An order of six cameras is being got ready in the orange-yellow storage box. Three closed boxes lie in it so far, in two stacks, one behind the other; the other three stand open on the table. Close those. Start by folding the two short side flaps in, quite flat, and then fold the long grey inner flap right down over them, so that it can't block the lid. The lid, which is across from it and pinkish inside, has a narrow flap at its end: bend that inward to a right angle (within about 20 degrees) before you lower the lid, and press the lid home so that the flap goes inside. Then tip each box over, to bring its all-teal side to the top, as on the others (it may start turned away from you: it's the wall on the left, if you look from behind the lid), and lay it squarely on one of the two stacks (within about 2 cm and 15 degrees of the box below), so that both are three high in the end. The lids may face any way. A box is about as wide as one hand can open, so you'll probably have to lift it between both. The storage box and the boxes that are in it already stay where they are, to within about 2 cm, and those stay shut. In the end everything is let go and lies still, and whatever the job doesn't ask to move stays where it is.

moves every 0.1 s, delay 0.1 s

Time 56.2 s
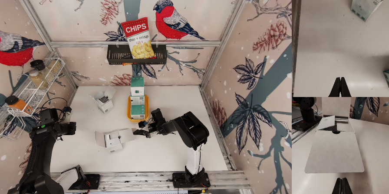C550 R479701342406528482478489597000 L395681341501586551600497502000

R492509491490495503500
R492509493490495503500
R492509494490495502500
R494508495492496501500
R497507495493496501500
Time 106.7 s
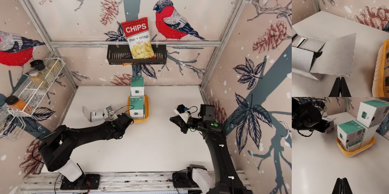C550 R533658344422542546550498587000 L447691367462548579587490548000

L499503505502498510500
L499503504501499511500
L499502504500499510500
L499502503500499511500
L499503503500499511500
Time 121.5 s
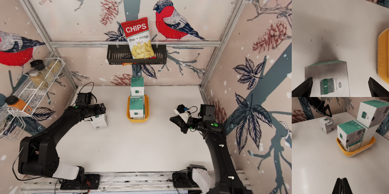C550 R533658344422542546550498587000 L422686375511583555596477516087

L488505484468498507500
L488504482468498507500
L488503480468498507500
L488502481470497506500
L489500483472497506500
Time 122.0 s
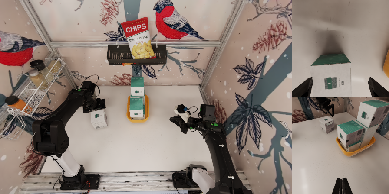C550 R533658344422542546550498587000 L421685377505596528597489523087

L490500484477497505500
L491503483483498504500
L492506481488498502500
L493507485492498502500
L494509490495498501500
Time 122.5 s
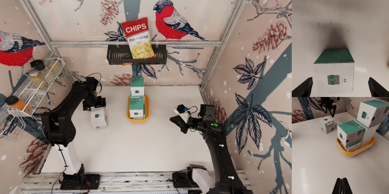C550 R533658344422542546550498587000 L420685378501599513597495525087

L494510491495498501500
L494507491495498501500
L494503494496499501500
L494502494496499501500
L494502493496499501500
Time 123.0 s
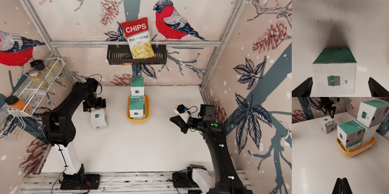C550 R533658344422542546550498587000 L420687377501599511597496526087

L494502493496499501500
L495502494496499501500
L497502495497499501500
L499501496
L499499498
hold
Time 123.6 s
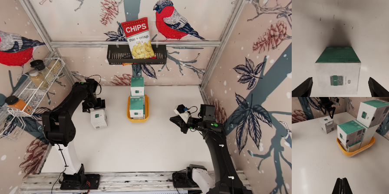C550 R533658344422542546550498587000 L418688376500600508596497527087

hold
hold
hold
hold
hold
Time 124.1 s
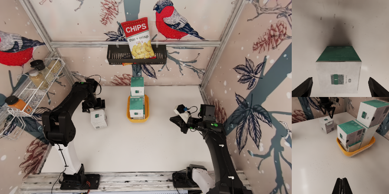C550 R533658344422542546550498587000 L418688375500600508596498527087

hold
L500506502
L500512504502500500500
L500515503
L500518501
L500516501
L500514503
L500517503
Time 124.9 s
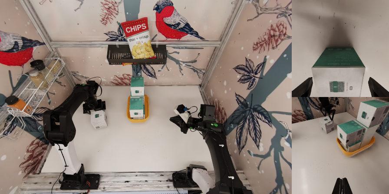C550 R533658344422542546550498587000 L418692375500600508596498527087

L500520503
L500527501
L500535501
L500536498498501499500
L500539496496501499500
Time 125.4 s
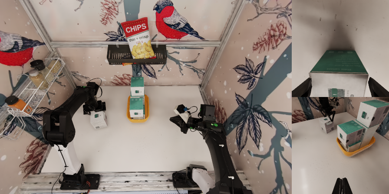C550 R533658344422542546550498587000 L417694376498599510596499527087

L501535494495501498500
L502520494497501498500
L501508497500501498480
L501505498500501499480
L501505497499501499485
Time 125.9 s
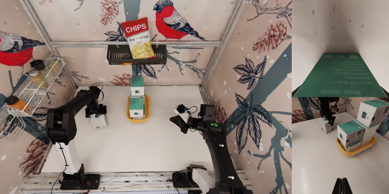C550 R533658344422542546550498587000 L417704375499600506596499528082

L501505497499501499488
L501505497499501499488
L501505497500501499488
L501503496
L501501495
L501494495
L501486495
L501477498
L501467501502501499490
L501469504503501499490
L501476503504501499490
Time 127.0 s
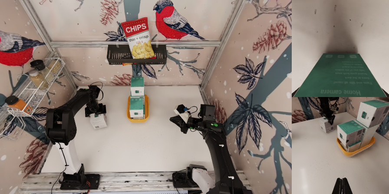C550 R533658344422542546550498587000 L417702374499600505596500528081

L501483499
L501484499
L502484500503501499490
L502484500503501499490
L502485501503501499490
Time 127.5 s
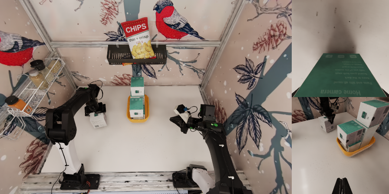C550 R533658344422542546550498587000 L417700375499600505596500528081

L502485502504501499490
L501488503503501499490
L501493503
L500499502
L500503500
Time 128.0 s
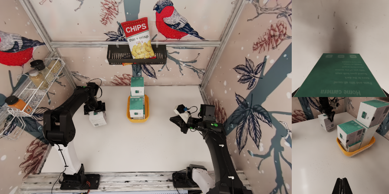C550 R533658344422542546550498587000 L418695375500600508596498527081

L499503499
L499503500
L500503500
L500503500
L500503500
L500503500
L500503500
L500503500
L500503500
L500503500
L500503500
L500503500
L500503500
L506490510508501501490
L511478519517501502490
L516466523525502503490
L520455524531503503490
L521446523534502503490
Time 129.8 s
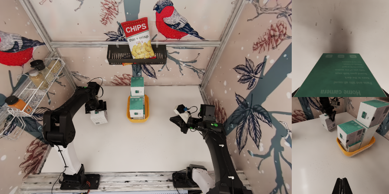C550 R533658344422542546550498587000 L420693378499598517597497524081

L519444524535501503490
L518446523535500503490
L518448521534500503490
L519446519535499503490
L520442518536499502490
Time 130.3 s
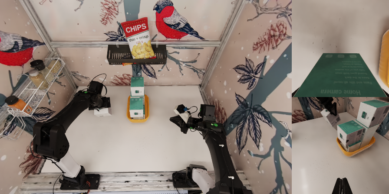C550 R533658344422542546550498587000 L429679381497588548599494516081

L521439515538498502490
L522436512539498501490
L523435507539497501490
L524433503540496500490
L526432497541495499490
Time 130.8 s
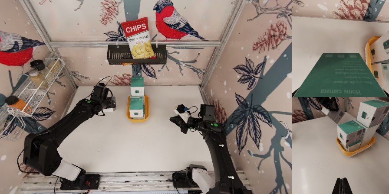C550 R533658344422542546550498587000 L439668380496569572600497508081

L528432492541495498490
L528435489540494497490
L527438488538493495490
L522443489535492494490
L523449490533492493490
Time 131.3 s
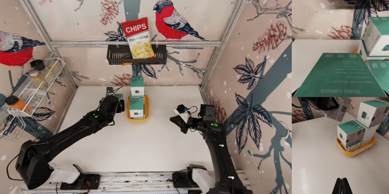C550 R533658344422542546550498587000 L455658374497543590600500503081

L526453490531493492490
L528458490530493491490
L532468497528494491490
L532477503525494492490
L527479505523495492490
